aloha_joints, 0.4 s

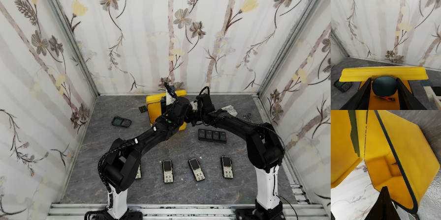R joints 25 121 89 -8 -30 68, 473 15 138, 39 73 -56, -28 -49 -83, 0. L joints -37 110 84 4 -46 -16, 498 75 259, 95 17 -24, 17 -98 -2, 50. Camera -100 94 904, 63 0 -78, -2 -100 -2
[-0.644, 1.914, 1.461, 0.072, -0.807, -0.282, 0.53, 0.438, 2.105, 1.550, -0.137, -0.523, 1.193, 0.00]

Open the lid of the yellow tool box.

[-0.638, 1.910, 1.478, 0.062, -0.804, -0.284, 0.51, 0.440, 2.127, 1.508, -0.063, -0.507, 1.205, 0.00]
